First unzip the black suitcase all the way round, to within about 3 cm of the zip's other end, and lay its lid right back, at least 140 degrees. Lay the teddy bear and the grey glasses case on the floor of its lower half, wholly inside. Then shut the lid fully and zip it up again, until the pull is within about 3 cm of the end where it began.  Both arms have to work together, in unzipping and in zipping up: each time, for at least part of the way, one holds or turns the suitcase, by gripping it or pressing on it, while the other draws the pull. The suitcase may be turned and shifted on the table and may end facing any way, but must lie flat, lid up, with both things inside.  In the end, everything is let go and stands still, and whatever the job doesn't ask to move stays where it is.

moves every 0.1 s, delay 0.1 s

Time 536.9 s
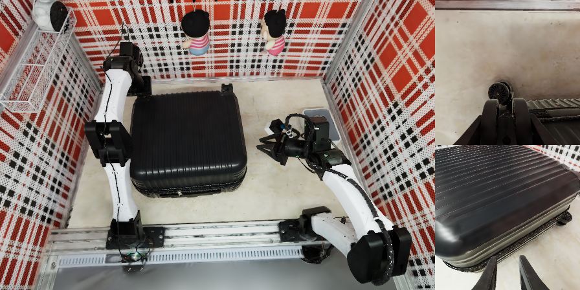C560 R530681354418544538542499591027 L423691420496592539600501507044

R477474509504509499500 L503500500
R476473508505510500500 L503500500
R473473506506511500500 L503500500
R465473502507510500500 L503500500
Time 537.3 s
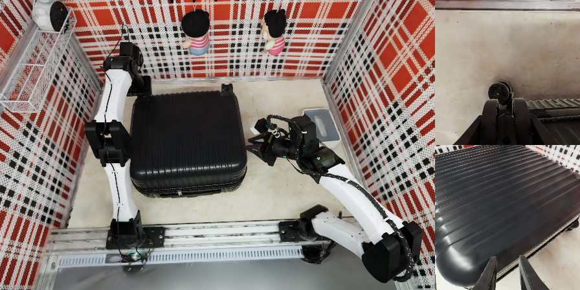C560 R520677351421547540544498590027 L423691420496592539600501507044

R472475505507510501500 L503500500
R474476507507513502500 L503500500
R471476505508515503500 L503500500
R464474500509514504500 L503500500
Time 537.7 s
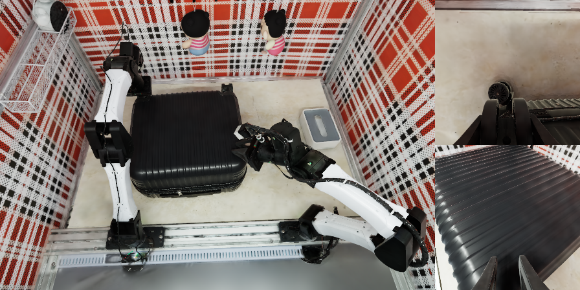C560 R510675346424549543546495589027 L423691420496592539600501507044

R472473504509513505500 L503500500
R474474505509516506500 L503500501
R472474501510518507500 L503500500
R464476493510518508500 L503500500
